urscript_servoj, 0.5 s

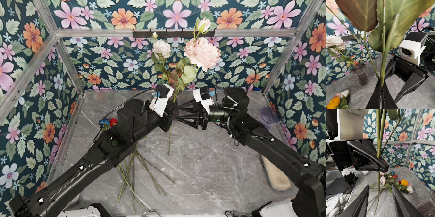R joints 26 84 67 12 -60 -2, 298 2 351, 7 100 -5, 100 -7 -4, 47. L joints -42 69 70 -9 2 1, 301 27 394, 71 -69 -14, -70 -72 -1, 2. Camera -119 61 886, 63 0 -77, 0 -100 0
servoj([0.4613, 1.4600, 1.1760, 0.2008, -1.0482, -0.0373]) # right
rq_move(128) # right
servoj([-0.7268, 1.2032, 1.2195, -0.1536, 0.0312, 0.0131]) # left
rq_move(249) # left

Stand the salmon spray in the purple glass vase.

servoj([0.5009, 1.4917, 1.2185, 0.2223, -0.9942, -0.0344]) # right
rq_move(131) # right
servoj([-0.7306, 1.2318, 1.2522, -0.0677, 0.0584, 0.0157]) # left
rq_move(254) # left
